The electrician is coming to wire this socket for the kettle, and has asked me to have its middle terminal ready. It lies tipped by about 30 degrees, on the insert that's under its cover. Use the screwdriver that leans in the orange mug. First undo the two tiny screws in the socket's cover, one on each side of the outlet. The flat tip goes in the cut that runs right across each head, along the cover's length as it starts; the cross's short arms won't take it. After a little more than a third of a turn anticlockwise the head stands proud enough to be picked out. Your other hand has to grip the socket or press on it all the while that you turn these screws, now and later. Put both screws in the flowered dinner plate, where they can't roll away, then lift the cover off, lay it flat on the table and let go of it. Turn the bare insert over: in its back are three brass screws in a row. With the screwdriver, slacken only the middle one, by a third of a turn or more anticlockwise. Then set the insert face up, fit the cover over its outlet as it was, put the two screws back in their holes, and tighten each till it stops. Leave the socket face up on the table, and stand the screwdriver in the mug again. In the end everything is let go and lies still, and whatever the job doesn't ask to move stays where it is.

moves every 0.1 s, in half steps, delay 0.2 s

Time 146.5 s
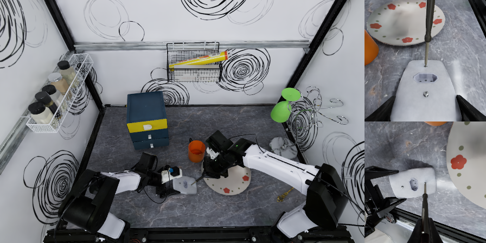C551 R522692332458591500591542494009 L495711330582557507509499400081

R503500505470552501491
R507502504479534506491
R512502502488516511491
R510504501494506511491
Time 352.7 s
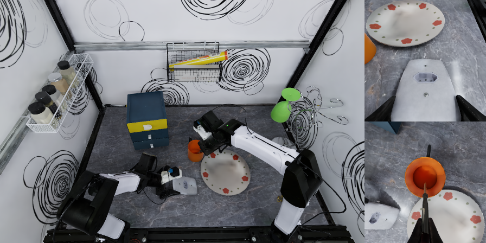C551 R524689363479592532583500556009 L495711329582557507510498401081

R485514518516500510491
R488508517516500510491
R492510512514500509491
R492508510512500508491
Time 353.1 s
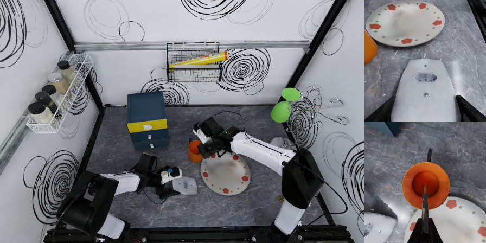C551 R523694364476590535583500556009 L495711329582557507510498401081

R492502510511500506491
R492502510513500506491
R496506507513500506491
R499508504513500506491
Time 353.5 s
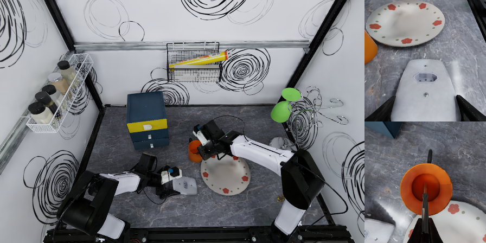C551 R522697365473588539583500556009 L495711329582557507510498401081

R499504504509500505491
R497502503506500502491
hold
hold
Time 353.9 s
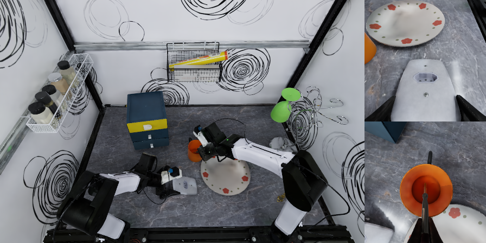C551 R522697366471586542583501556009 L495711329582557507510498401081

hold
hold
hold
hold
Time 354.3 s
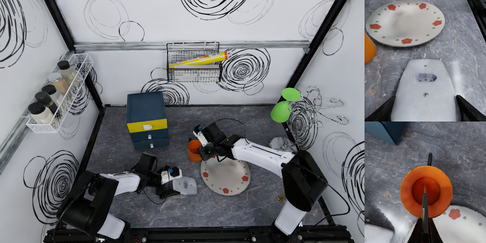C551 R522697366470585543583501556009 L495711329582557507510498401081

hold
hold
hold
hold
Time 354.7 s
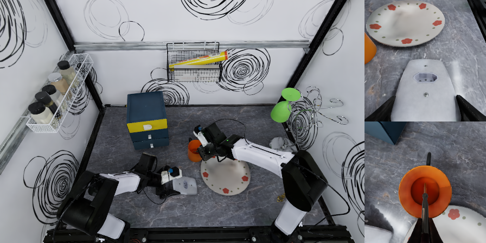C551 R522698366471585543583500556009 L495711329582557507510498401081

R500500500500500500519 L501500498500502500514
R500500500500500500519 L500500500500502500513
R500500500500500500516 L500500500500500500509
L499504497
L497506495
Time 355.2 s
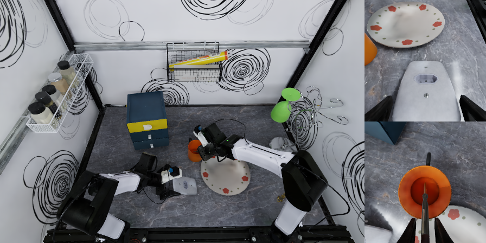C551 R522698366471585543583500556026 L495710330582556507510499400092

L497506495
R504490493 L491500495
R508480488 L485492495
R513464479 L475480492
R520454473 L469470492
R522452467 L466456493
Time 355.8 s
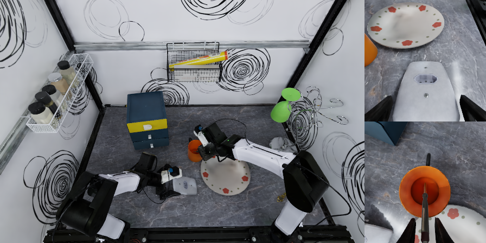C551 R523696366470585544583500556027 L495709329582556507509499400092

R523454463 L469446492
R520466467495500496500 L475452487496504501500
R515474473495500496500 L479466480493504502500
R508484482 L486488478491504501500
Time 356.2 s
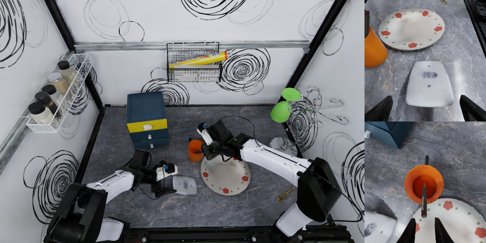C551 R526687362470584545583500556027 L490700331583555510511502401092

R502492488 L491498482491502501500
R498494493 L495500490494502500500
R497492495 L496498494
R497492497 L497496497
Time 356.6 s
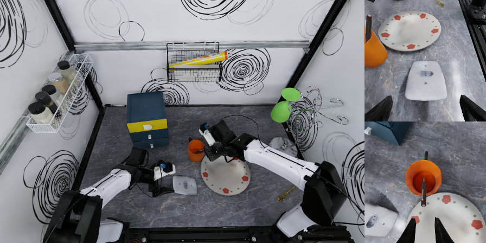C551 R527686360471585544583499556027 L489699329582556507509500400092

R496490499 L496496499
R496490501 L498496499
R496490501
R497496501
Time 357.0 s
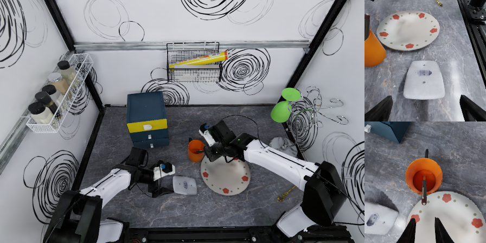C551 R527685360471585544583499556027 L488699328582556506509498400092

hold
hold
hold
hold
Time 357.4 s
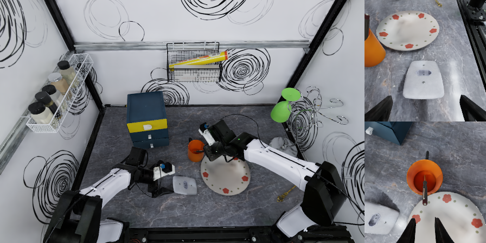C551 R527685359471585544583500556027 L488699328583556506509498400092

hold
hold
hold
hold
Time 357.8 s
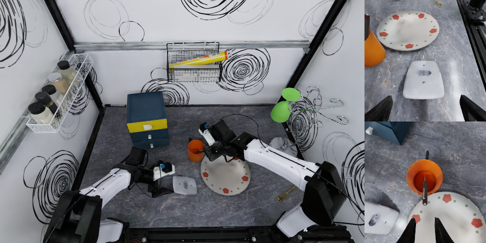C551 R527685359471585544583500556027 L488699328583556506509498400092

hold
hold
hold
hold
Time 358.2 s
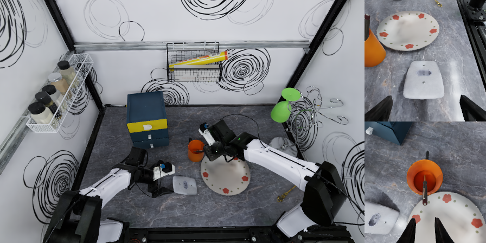C551 R527685359471585544583500556027 L488699328583556506509498400092

hold
hold
hold
hold
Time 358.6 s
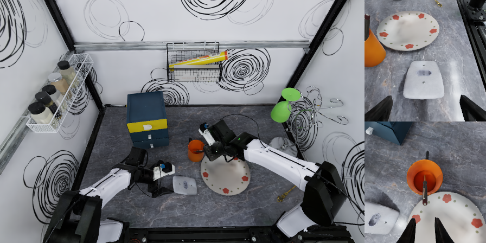C551 R527685359471585544583500556027 L488699328583556506509498400092

done
